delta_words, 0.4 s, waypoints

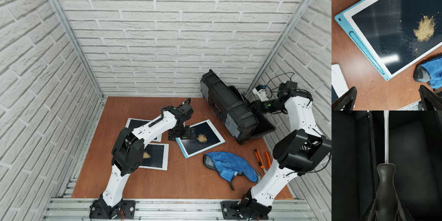R 478 594 505, -35 80 49, 94 28 21, 30. L 104 701 368, 29 96 -2, 95 -29 -9, 91. Camera 800, 1 77 64, 100 -1 0

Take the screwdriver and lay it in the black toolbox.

R right 2 down 133 near 10 tipnear 13 ccw 6 tipleft 2 close 11 L left 4 down 5 near 5 tipnear 2 tipleft 1 open 1
